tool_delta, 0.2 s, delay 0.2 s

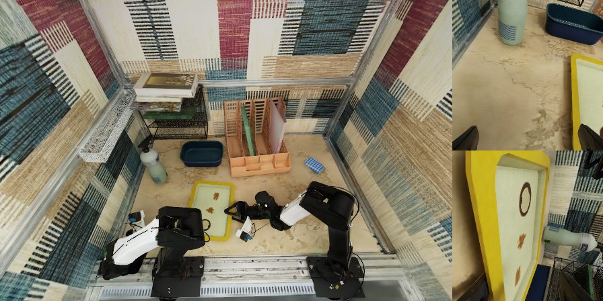R -7 831 358, -93 34 11, -34 -94 0, 64. L -315 764 290, 0 48 88, 98 -19 10, 92. Camera 882, -2 75 67, 100 3 0

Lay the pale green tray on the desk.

R502496500501501500501 L500500500500500500500
